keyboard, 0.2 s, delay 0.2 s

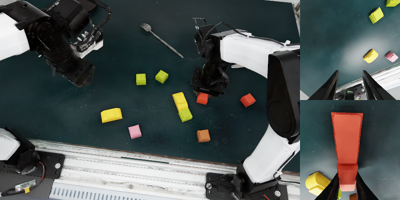R 180 677 368, 0 100 0, 96 -1 -27, 31. L -188 566 362, 11 98 15, 80 0 -59, 54. Camera 700, 1 89 45, 100 -1 0

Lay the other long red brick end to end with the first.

R> d1 x31 L> x1
